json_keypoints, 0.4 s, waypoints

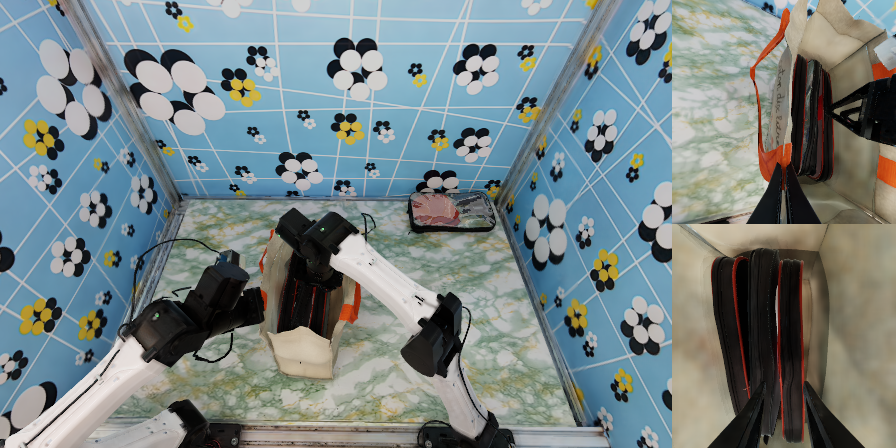R 302 35 202, 21 9 -97, -12 -99 -11, 39. L 227 158 241, 58 -28 -76, 4 -93 37, 3. Camera -101 -17 914, 63 1 -78, 2 -100 -1
{"right": {"points": [277.4, 24.1, 318.4, 305.9, 63.9, 204.9, 299.1, 5.6, 198.1]}, "left": {"points": [157.0, 191.2, 333.2, 227.1, 146.9, 245.7, 226.2, 168.5, 237.1]}}

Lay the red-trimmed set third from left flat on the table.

{"right": {"points": [277.6, 21.1, 308.0, 302.9, 54.6, 191.6, 299.1, -5.4, 189.0]}, "left": {"points": [156.9, 191.2, 333.2, 227.1, 148.4, 245.2, 226.3, 167.0, 237.8]}}
